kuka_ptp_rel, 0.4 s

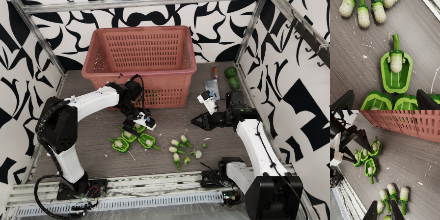R joints -3 51 39 -50 -49 -15, 203 -189 180, 35 73 -58, 53 -67 -52, 19. L joints -35 106 77 -57 26 91, 230 38 95, -24 -38 -89, -80 60 -4, 84. Camera -186 -45 841, 57 -3 -82, -7 -100 -2

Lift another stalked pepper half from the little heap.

R: GRIP(18.4)
L: PTP_REL {A1 -0.78, A2 0.52, A3 -1.72, A4 2.74, A5 0.04, A6 -0.89}
L: GRIP(84.2)
